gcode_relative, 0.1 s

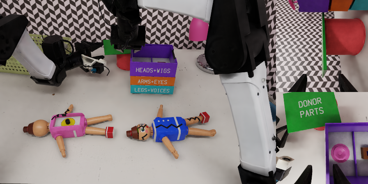R 437 -24 161, 54 -1 -84, -4 -100 -1, 36. L 544 87 94, 64 -76 -1, -2 0 -100, 50. Camera -157 -24 480, 76 -5 -65, -4 -100 3

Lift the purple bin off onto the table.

T1 G91 G1 X1.8 Y-0.9 Z-4.0 A-0.3 B0.3 C-0.1 S34.8
